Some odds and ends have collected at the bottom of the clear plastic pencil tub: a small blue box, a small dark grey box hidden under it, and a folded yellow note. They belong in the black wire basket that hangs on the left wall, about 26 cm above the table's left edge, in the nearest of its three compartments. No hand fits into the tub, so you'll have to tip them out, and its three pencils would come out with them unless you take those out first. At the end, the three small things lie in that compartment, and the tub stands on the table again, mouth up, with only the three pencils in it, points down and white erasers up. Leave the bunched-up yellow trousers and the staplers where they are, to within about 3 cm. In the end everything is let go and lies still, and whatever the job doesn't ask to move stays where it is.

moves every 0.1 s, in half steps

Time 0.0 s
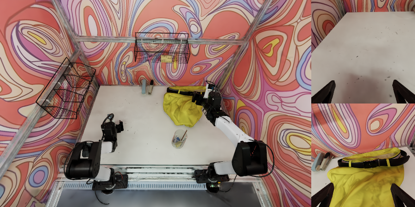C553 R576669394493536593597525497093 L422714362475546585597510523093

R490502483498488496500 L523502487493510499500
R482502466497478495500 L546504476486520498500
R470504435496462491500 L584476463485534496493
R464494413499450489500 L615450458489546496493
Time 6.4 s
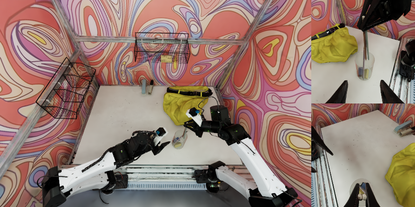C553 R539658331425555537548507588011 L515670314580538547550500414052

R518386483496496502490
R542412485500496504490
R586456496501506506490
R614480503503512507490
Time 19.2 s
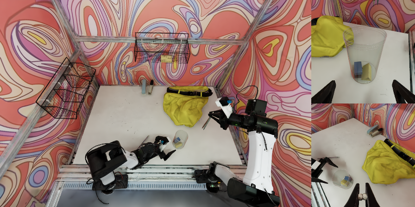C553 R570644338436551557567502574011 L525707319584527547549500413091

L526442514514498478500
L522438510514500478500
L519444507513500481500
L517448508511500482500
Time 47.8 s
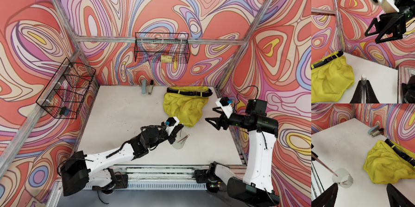C553 R570644338435550557567503574080 L534653325588505548548496412006

L492456502508498488495
L492464502505498491495
L494472501504500494495
L496482502
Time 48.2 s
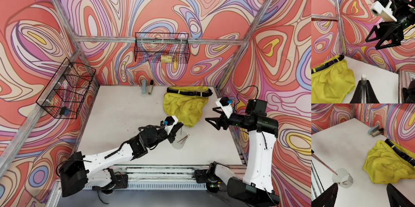C553 R570644338435550557567503574080 L533649325587500549549497413006

L500490500
L502494499
hold
hold
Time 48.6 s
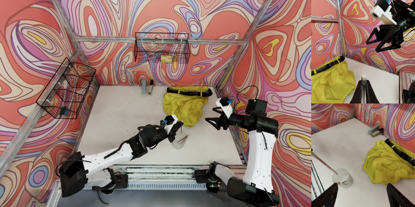C553 R570644338435550557567503574080 L533647325587498549549497413006

hold
L502504499
L500504500
L500504500
L500504500
L500506500
L500506500
L499506498504500494495
L497508497508500488495
L494548496509500485495
L494592496509500485495
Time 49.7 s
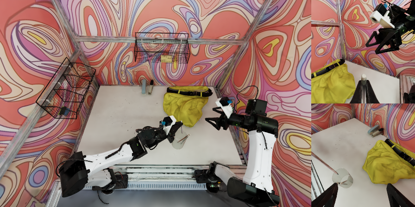C553 R570644338435550557567503574080 L532649325587493549549497413006

L497638497506500493495
L497654499503500497495
L495628498503500497495
L492598497503500497495
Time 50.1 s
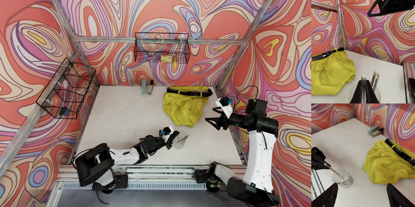C553 R570644338435550557567503574080 L533677325587499549549497413006

L493568494503500497495
L493560494500500500495
L493542494
L493530494
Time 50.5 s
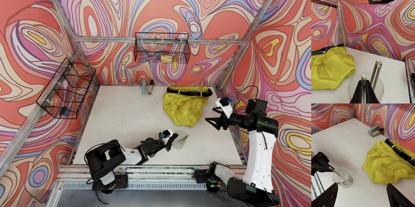C553 R570644338435550557567503574080 L533684325587499549549497413006

L492518493500500500521
L493518494498500501521
L493522494497500503516
L493526494
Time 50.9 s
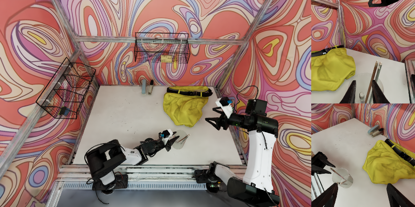C553 R570644338435550557567503574080 L532683325587497549549497413025

L493524494
L497518497
L499498498495500509500
L501484497490502516500
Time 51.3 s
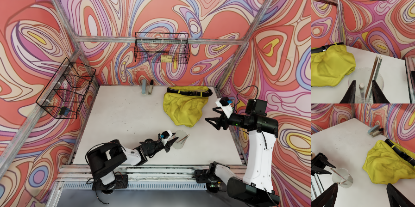C553 R570644338435550557567503574080 L531686324587502549550497413025

L488454492487500524505
L479422488486500526505
L438436465484500536524
L402476446480498551522
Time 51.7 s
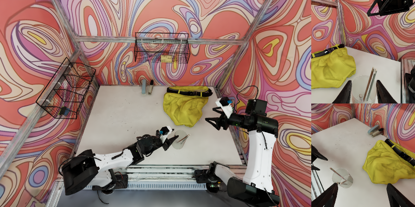C553 R570644338435550557567503574080 L526670321587507549549497413045

L379506433478498557532
L378512431479498554521
L414502452484498536519
L446488470490498520509
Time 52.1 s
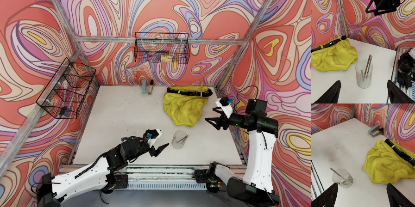C553 R570644338435550557567503574080 L510663312585521548550500413077

L474500486493498514505
L486506493494498511500
L492504497497498508500
L493492499
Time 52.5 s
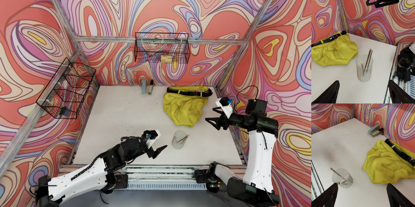C553 R570644338435550557567503574080 L508666311583528548550500413079

L495486498
L495484498
L495484498
L497486497
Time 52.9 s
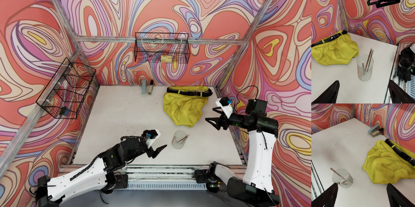C553 R570644338435550557567503574080 L508665311582528549551500414079

L499492498
hold
hold
hold
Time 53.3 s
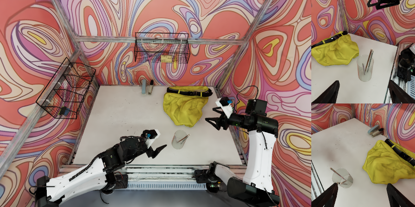C553 R570644338435550557567503574080 L508664311582528549551501414079

hold
hold
hold
hold
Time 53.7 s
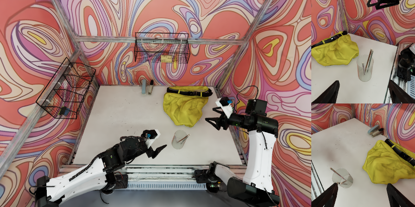C553 R570644338435550557567503574080 L508664311583528549551501414079

hold
hold
hold
hold
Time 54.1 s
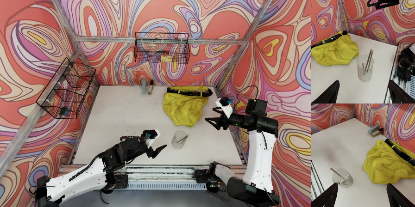C553 R570644338435550557567503574080 L508664311583528549551501414079

hold
hold
